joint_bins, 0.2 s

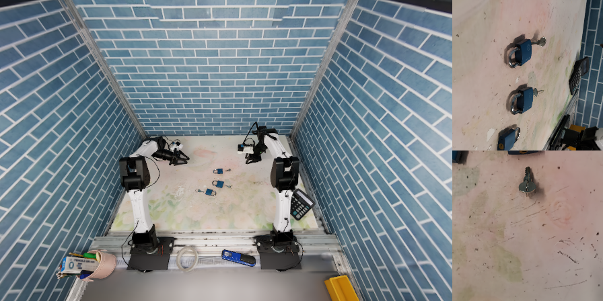R joints 5 127 116 -77 -29 -85, 432 -191 125, -1 49 -87, 100 -1 -1, 35. L joints 4 132 108 -74 62 8, 433 184 128, -1 -88 -47, 0 -47 88, 38. Camera -139 -59 903, 64 0 -77, -1 -100 -1

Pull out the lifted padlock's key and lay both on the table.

done
